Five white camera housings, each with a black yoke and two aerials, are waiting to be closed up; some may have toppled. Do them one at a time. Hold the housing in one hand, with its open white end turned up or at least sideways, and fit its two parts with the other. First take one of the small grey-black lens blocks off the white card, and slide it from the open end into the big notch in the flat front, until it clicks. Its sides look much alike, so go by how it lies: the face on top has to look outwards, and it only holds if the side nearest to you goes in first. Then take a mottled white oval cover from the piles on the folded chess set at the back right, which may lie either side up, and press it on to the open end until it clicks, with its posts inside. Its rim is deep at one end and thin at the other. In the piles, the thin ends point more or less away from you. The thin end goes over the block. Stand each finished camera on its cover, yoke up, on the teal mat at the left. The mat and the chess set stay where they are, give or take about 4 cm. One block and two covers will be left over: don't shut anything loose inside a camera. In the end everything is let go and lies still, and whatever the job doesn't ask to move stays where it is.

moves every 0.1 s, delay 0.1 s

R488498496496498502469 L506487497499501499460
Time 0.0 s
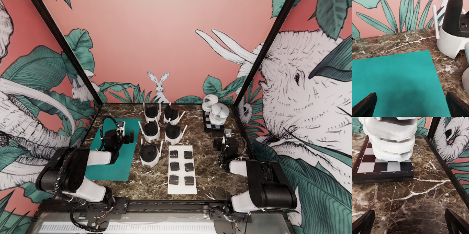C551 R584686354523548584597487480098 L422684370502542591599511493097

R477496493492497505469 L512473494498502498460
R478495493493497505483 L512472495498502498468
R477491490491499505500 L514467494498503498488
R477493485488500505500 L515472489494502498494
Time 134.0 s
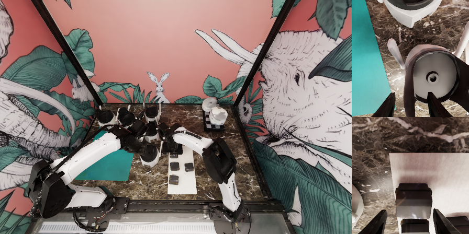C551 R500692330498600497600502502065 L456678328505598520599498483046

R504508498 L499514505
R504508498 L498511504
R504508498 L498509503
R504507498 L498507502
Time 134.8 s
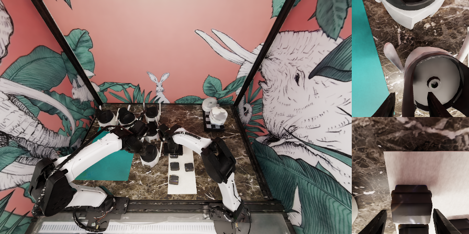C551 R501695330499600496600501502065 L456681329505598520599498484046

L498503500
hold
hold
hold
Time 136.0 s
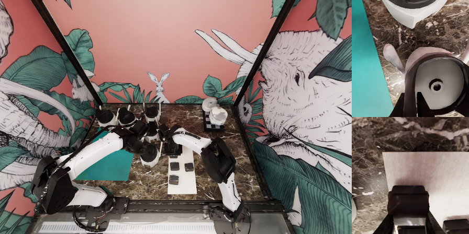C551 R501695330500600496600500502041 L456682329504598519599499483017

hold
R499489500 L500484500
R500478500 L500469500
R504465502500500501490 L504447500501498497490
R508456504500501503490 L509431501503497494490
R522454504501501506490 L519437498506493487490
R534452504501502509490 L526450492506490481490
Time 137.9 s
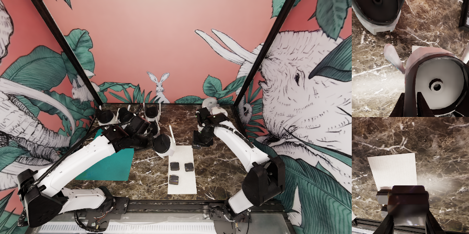C551 R536666332479598505597521491041 L477660329537587533590457510017

R523476500512500514490 L545469517510490471490
R523474503514499515490 L549467521511489468490
R525474507516500517490 L555466525513487466490
R526472512518501517490 L557466528513486464490
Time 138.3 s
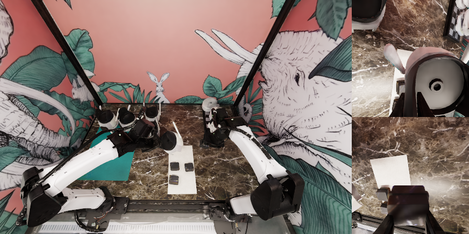C551 R547662331470594513594532487041 L487661332548578540580443517017

R521472518520500517490 L557466533514484464490
R518472524521499516490 L555465536514483464490
R517472530521498516490 L552462537515482464490
R517471534522498515490 L549458537516482463490
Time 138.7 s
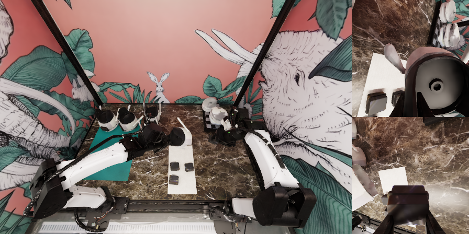C551 R558657335460587528588545485041 L499663338556566550564427524017

R508475528518497512490 L538455530515486468490
R507475533518497511490 L534454528515486469490
R510471539520497512490 L533453528515486468490
R509471537519498511490 L530456524514488471490
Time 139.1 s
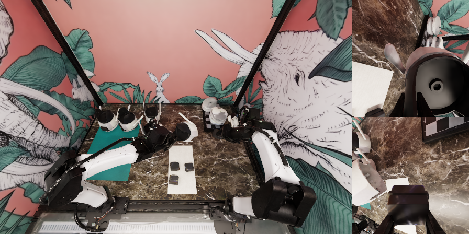C551 R564654342452580537582555487041 L508663345558552562547416527017

R513470540520498511490 L529460522513488471490
R511469542521497511490 L528459522513487469490
R508470538519497510490 L525457520513488471490
R507469541520497511490 L525457519514488469490
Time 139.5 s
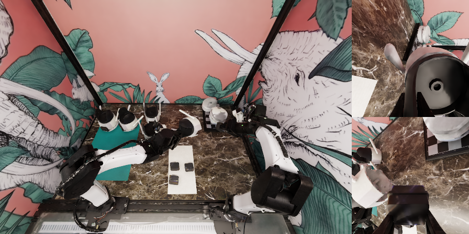C551 R570652352447571546577564491041 L515664351557541571532409527017

R504467544522496513490 L525454520515487466490
R502468537520496511490 L522451517514489469490
R495466535520495512490 L521451516514489466490
R486461534520493513490 L521446516515489463490
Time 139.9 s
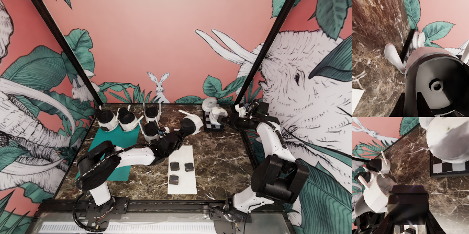C551 R573650362441561553571571497041 L519668356553531579518405526017

R476456530521491513490 L523444516516488459490
R471456524520490512490 L521446512515490460490
R469459515517490511490 L516446508514492463490
R472463509515491509490 L512444506513494466490
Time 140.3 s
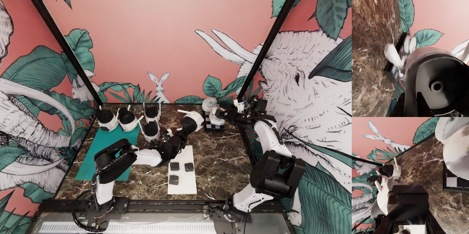C551 R568644369434549557563577508041 L523669360549517585497402521017

R477467505513492508490 L510444504513495468490
R480470502512493507490 L509447502512496470490
R481473499511493506490 L509452500511497473490
R484475498510494505490 L508456498510498476490
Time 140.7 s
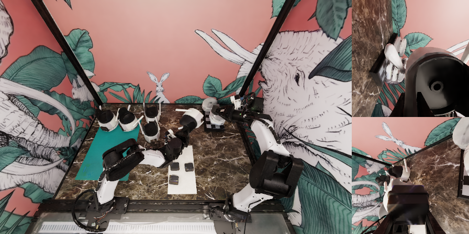C551 R563640372429542557558580515041 L524666362545505589481403515017

R485477497510495504490 L508457498509499478490
R485478498510495503490 L508458497509500478490
R484479497509495502490 L508459497509500479490
R483478498510495502490 L508461496509500479490
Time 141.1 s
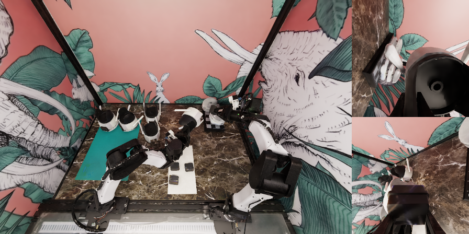C551 R560641372427540556556581516041 L524665363543500590474404513017

R487478497510496502490 L508461496508501481490
R491478497510497501490 L507461496508501482490
R494476497509497501490 L507460496508502483490
R494475497510497501490 L507461496508502484490
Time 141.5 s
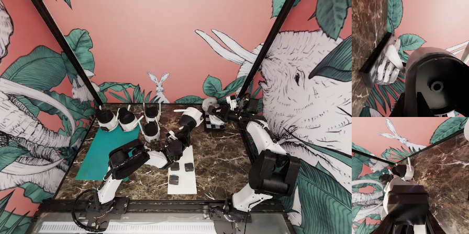C551 R558641372426539555555582517041 L524665363542498591469406512017

R494475497510497501490 L508462496508502485490
R494475497510497501490 L506466496507502487490
R494478496509497500490 L504475496505501490490
R495486497506497501490 L500484497503501494490
